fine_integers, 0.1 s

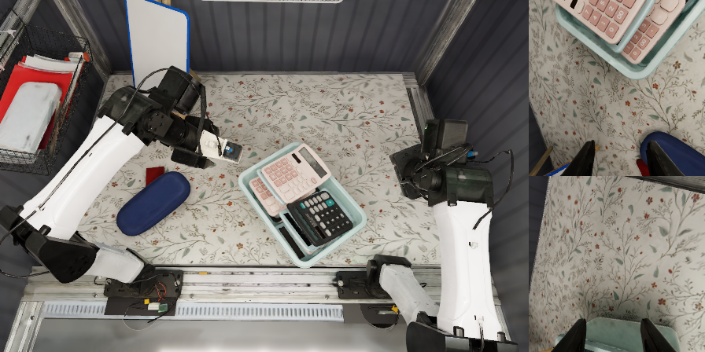R 225 -333 236, 56 -9 -82, -79 -37 -49, 45. L 250 107 257, 22 -37 -90, -89 30 -34, 43. Camera -126 -18 870, 46 1 -89, 1 -100 0
22498,-33276,23560,-22809,15871,-7834,4464,25023,10700,25708,17083,-25102,6899,4291

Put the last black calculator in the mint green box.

22490,-33275,23553,-22813,15872,-7829,4584,29430,15661,23624,19059,-23775,7900,4320
